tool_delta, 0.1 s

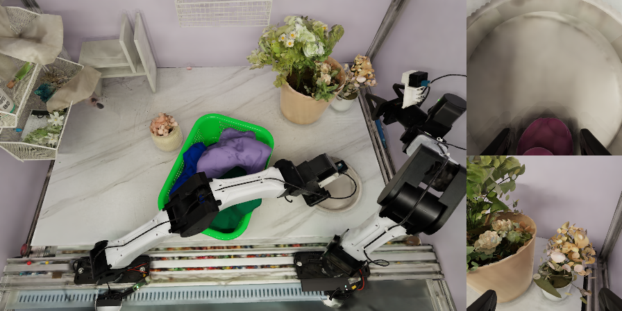R 431 637 544, -36 18 91, 93 1 37, 91. L 264 835 329, 54 81 22, 36 1 -93, 58. Camera 859, 0 88 47, 100 0 0

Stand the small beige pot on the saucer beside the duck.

R500500500500500500501 L504500492500500500499
